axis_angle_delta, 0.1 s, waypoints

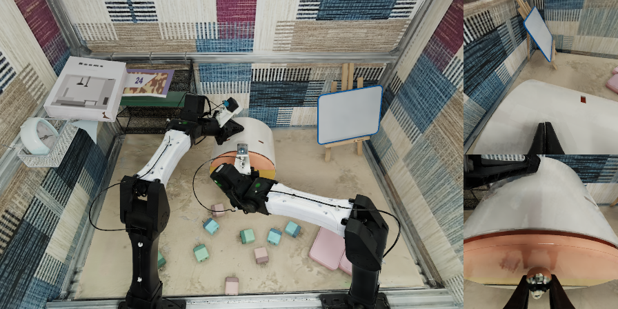R 382 20 204, 89 -10 -44, -10 -99 3, 23. L 500 26 268, 29 -88 -36, -95 -29 -6, 0. Camera -117 74 885, 63 -2 -77, -3 -100 0

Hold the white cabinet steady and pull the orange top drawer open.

right position: -3.5 -0.7 0.1; rotation: 0.44 -0.87 0.23 0.3; gripper: 1.6
left position: -0.7 0.0 -1.9; rotation: 0.36 0.92 0.11 5.1
